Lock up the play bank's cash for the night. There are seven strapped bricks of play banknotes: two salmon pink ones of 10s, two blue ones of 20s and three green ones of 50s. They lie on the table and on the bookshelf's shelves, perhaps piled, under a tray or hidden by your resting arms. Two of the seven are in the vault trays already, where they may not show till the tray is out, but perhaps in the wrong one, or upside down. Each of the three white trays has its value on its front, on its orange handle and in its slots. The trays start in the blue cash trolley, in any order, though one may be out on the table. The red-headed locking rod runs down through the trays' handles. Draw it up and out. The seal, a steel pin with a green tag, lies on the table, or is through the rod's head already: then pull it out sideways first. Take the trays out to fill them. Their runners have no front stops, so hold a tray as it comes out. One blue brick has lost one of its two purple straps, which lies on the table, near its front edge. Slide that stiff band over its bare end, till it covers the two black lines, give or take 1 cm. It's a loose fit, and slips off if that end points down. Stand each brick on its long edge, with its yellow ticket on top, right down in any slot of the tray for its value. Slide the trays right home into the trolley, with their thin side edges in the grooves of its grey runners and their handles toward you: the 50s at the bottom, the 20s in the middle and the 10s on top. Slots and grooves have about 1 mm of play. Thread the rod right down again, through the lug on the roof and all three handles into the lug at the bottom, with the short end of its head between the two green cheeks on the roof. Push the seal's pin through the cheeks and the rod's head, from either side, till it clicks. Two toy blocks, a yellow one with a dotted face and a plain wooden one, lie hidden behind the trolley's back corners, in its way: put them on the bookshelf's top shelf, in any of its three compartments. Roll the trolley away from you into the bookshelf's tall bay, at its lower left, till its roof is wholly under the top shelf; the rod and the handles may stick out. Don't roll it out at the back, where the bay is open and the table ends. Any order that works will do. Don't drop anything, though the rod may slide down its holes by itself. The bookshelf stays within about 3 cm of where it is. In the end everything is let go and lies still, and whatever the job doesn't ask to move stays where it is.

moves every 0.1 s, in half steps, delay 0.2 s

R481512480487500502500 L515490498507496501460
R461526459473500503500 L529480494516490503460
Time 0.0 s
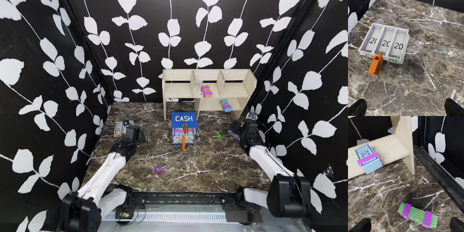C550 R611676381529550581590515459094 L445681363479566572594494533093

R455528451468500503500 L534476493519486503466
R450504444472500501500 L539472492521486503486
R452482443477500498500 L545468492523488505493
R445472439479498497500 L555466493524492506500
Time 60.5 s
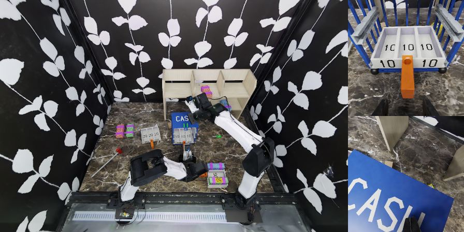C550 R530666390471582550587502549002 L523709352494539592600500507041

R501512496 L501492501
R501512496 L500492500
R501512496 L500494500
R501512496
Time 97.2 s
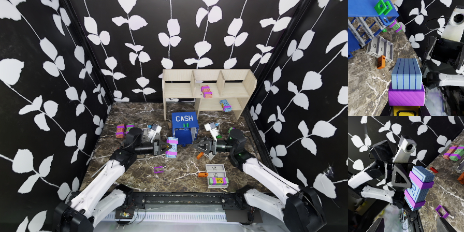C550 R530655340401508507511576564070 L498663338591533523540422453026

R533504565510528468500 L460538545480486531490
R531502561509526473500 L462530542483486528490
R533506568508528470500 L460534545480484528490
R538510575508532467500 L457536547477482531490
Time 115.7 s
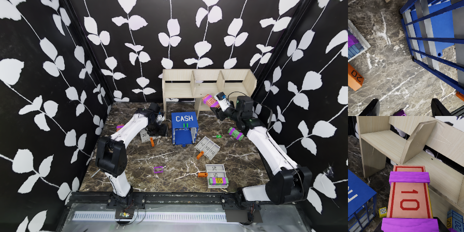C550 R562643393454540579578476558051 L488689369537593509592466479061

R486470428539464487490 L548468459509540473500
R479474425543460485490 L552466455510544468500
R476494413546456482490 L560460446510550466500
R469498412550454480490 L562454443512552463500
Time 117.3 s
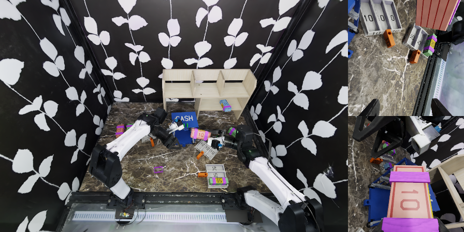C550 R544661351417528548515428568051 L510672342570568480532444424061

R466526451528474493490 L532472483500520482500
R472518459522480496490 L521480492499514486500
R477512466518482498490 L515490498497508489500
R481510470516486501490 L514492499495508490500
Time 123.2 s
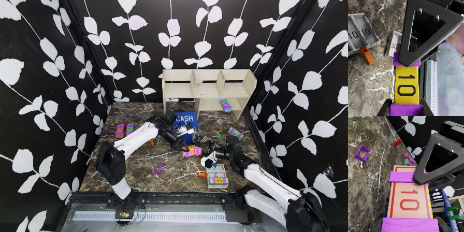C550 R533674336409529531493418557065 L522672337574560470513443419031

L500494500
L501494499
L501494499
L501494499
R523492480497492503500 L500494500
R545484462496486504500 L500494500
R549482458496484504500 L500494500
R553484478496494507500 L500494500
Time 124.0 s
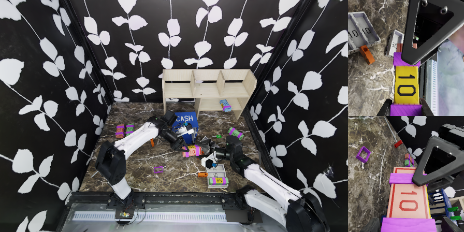C550 R533674336409529530493418557074 L522673337574560470513443419031

R557490503493504507500 L501494499
R550490513495510509500 L500494500
R541480529499512513500 L500494500
R533470544502514518500 L500494500
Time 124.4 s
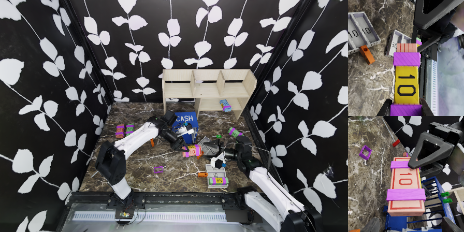C550 R545672335409526532498420559074 L522673337574560470513443419031

R537466563502518521500 L501494499
R527474548502514518500 L501494499
R531486547497518521500 L520500523511488499490
R538490548496522526500 L538504548520478502490
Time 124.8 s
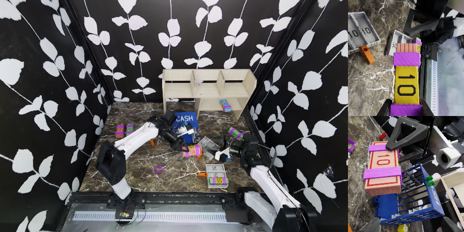C550 R551668343411519541510420559074 L522673337574560470513443419031

R538492545495522523500 L539506552523476502490
R542492554494526524505 L545514552527470503490
R548488560494528527505 L549524550530464506490
R545492557495528523500 L543522542527466506490
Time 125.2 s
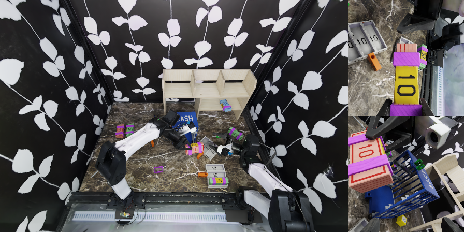C550 R557670350414512549525425562075 L527673341575562479519448416031

R548496560491530525500 L546518542533464505490
R553494564493532526500 L546512547538460505490
R551496557493530523500 L538510545536464502490
R554502562490532523500 L542510546537462504490
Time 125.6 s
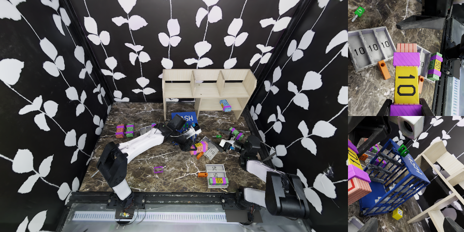C550 R562671358418506556538432563078 L533677342574567491529457414031

R557498565490534523500 L544510550540458504490
R553502561491532522500 L539510549537460504490
R557500568490534523500 L541520548536460505490
R562498575490536523500 L542532552534458507490
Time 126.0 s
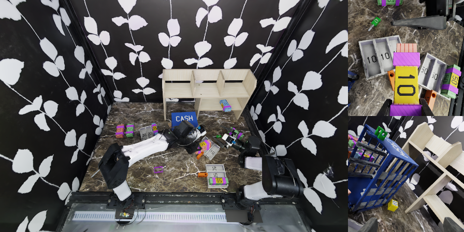C550 R569674366425503566553443563078 L540680344571570511541472414031

R559496569491534522500 L536536549530462508490
R562502572488536522500 L541534548532462507490
R566508573486536525500 L544522550534460507490
R560508568488534522500 L541508550534464501490
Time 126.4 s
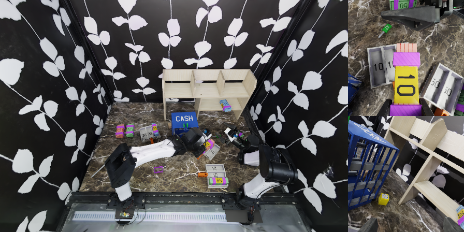C550 R576677377435502576568457559078 L547685345564571530554487417031

R566508570487538523500 L548504549537462501490
R569502573487540526500 L549504550540460501490
R561498563491536522500 L543500547535464500490
R566506567489538525500 L547508537530470497490
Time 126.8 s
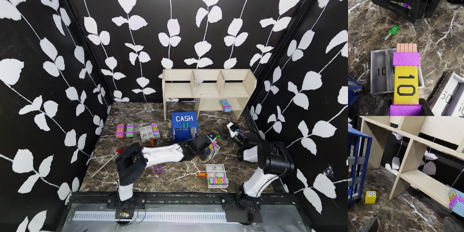C550 R583680386446502584580470552078 L554690347556570545563500422031

R569518570484540526500 L550510531527474497490
R563518562486534522500 L547506532524478495490
R561520561483534522500 L531522525519482493490
R557520554484534521500 L515532519515484495490
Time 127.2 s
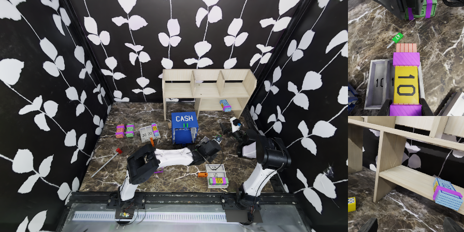C550 R591682395458502591589483541078 L562694348550566556568510428031

R557520554484532521500 L508536521514486494490
R549522544487528518500 L504540517511486497490
R540514539489524515500 L498532514510488498490
R533508535493520510500 L498520514508488497490
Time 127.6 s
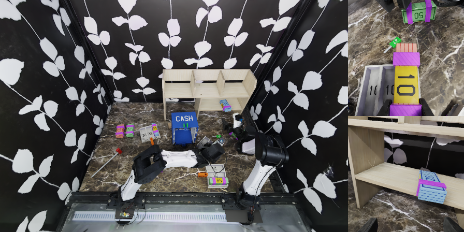C550 R597683403470505595595494531078 L566698349550563560570512429031

R530502532496518507500 L497512516508488497490
R524502530497514506500 L495510517508488497490
R521504527496512504500 L494512516508488500490
R520504526496512504500 L492514515508488500490
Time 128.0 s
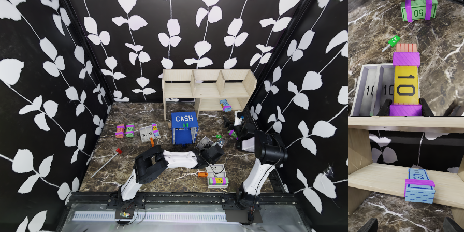C550 R601684407476507597597500524078 L567699349550562560570512430031

R517502526497512503500 L494514513506490500490
R517504523499512504500 L495512509506494500490
R514506518499510501500 L497504506
R512506514499508501500
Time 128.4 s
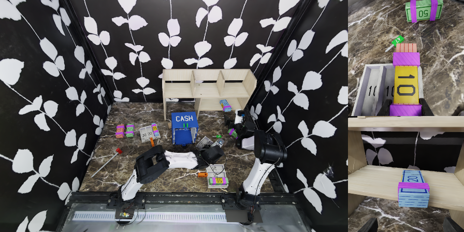C550 R603684410479507597598503521078 L566701350548560564573513433031

R512502511500506500500 L501496501
R510500509500506500500 L501498499
R510500509500506500500
R510500509500506500500
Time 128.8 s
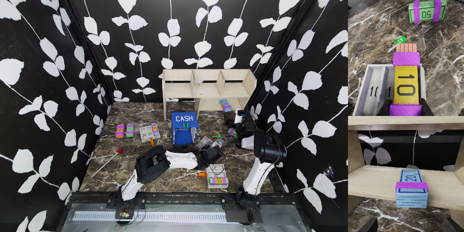C550 R603684411480508598598504520078 L566701351548559565574514434031

R509502508
R506502505
hold
hold
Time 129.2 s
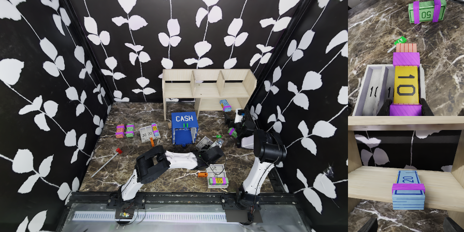C550 R604684412482508598598504518078 L566701351548559565574514434031

hold
hold
hold
L500506497497500503490
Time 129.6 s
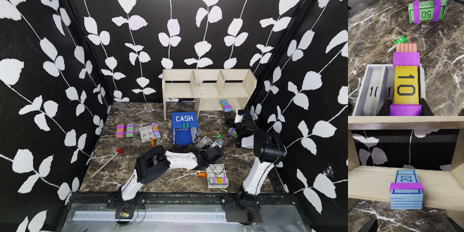C550 R605684412483508598598504517078 L566701351548559565574514434031

L500512494
L500518494497502506490
L500524497497502506490
L501526496497502506490
L505524494497502506490
L505520491
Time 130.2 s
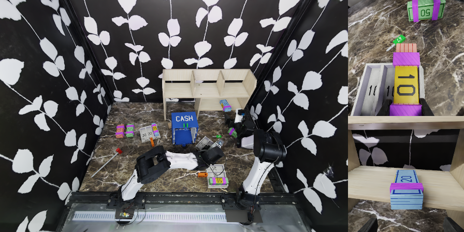C550 R604684412483508598598504517078 L566702350547560565573514434031

L507516490
L501512490497502503490
L497512492
L495512493
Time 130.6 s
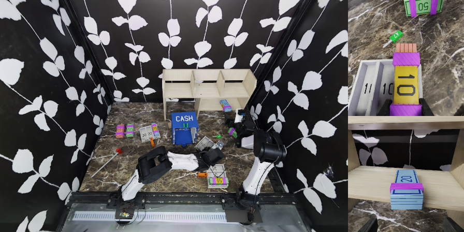C550 R604684412483508598598504517078 L566705349547561564573515433031

L497510494
L500504497
hold
hold
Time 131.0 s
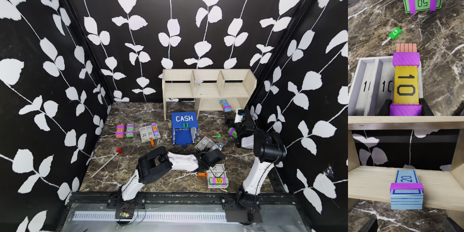C550 R604684412483508598598504517078 L566706348546562564572516433031

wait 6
L504506496494502497490
L507508493491502495490
L507512493485504492490
L505514494481506491490
L500520497475506491490
L496524499474504493490
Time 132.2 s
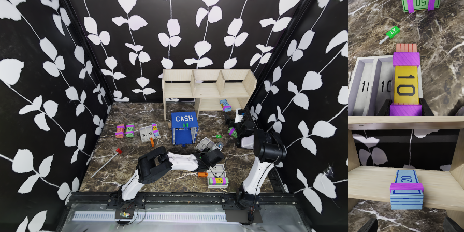C550 R604684412483508598598504517078 L566706347548563561572512431031

L492522503479502497490
L492516509483500498490
L492512515486498501490
L493510520487496502490
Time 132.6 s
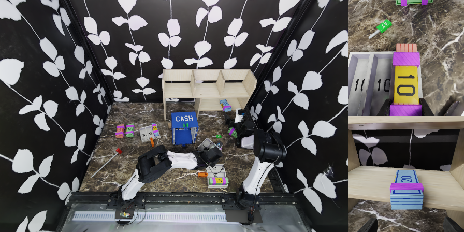C550 R604684412483508598598504517078 L567708346552567553570502429031

L496506526490496502490
L495504523493496502490
L495502520
L495502517
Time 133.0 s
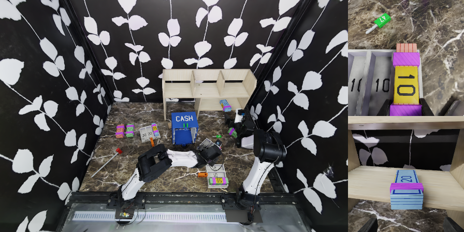C550 R604684412483508598598504517078 L567710347552570549570498428031

L495502517
L494502516
L495502517
L494502516
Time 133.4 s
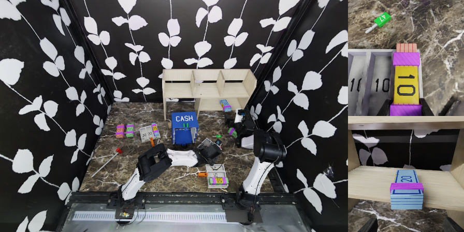C550 R604684412483508598598504517078 L567710347552571548570498428031

L494502513
L496502507
hold
hold
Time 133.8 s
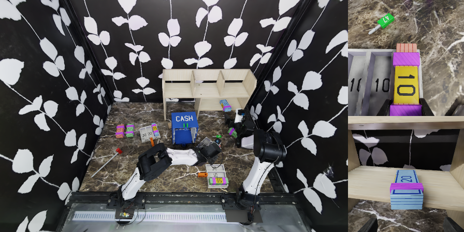C550 R604684412483508598598504517078 L566710349551571548571497429031

hold
R497506519497500500500 L499502501501498501519
R493512537494502500500 L499502501501498501519
R490512553 L499502501501500501515
R489520554492502500500 L500498497
